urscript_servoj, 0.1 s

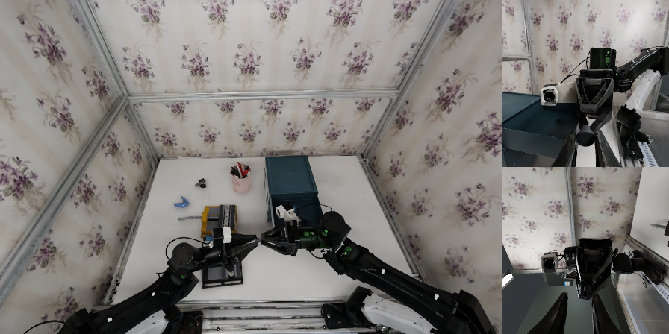R joints 39 58 32 25 -48 92, 155 -9 292, 4 100 0, -3 0 -100, 24. L joints -43 55 17 53 36 -11, 153 25 284, 18 -96 20, -98 -18 3, 16. Camera -114 34 904, 66 -2 -75, -5 -100 -2
servoj([0.6751, 1.0185, 0.5632, 0.4298, -0.8440, 1.6067]) # right
rq_move(184) # right
servoj([-0.7443, 0.9620, 0.2949, 0.9291, 0.6290, -0.1963]) # left
rq_move(209) # left

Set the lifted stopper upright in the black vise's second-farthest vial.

servoj([0.4797, 0.9931, 0.6437, 0.1272, -1.0928, 1.3326]) # right
rq_move(181) # right
servoj([-0.6285, 0.7422, 0.2661, 0.6459, 0.7079, -0.1940]) # left
rq_move(218) # left
